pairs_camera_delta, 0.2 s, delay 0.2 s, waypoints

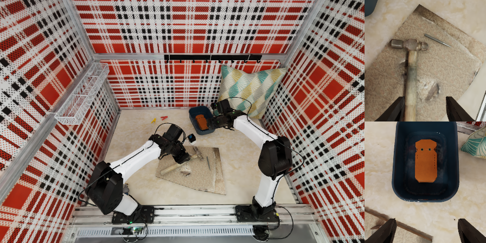R 198 13 935, -18 13 97, 95 -24 21, 75. L 17 181 804, 51 41 75, 47 60 -65, 49. Camera 884, 1 -64 -76

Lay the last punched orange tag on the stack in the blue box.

R: position x=+0 y=+0 z=+0 rotation rx=-0.2 ry=+0.2 rz=+0.3 grip=-1 | L: position x=-1 y=-1 z=+0 rotation rx=+0.1 ry=+0.1 rz=+0.0 grip=+1
